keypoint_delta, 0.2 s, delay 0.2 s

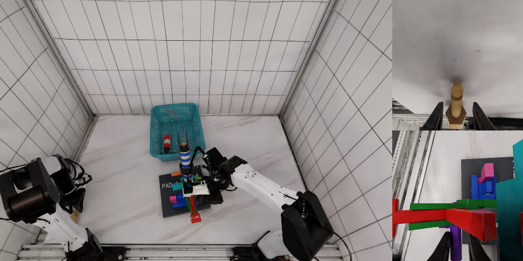R 19 767 298, -49 86 -16, -20 7 98, 22. L -503 863 293, 3 93 -37, 100 1 9, 34. Camera 886, 0 76 65, 100 0 0

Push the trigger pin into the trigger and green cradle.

R503502500502498494504501485 L499507501503499498494499499
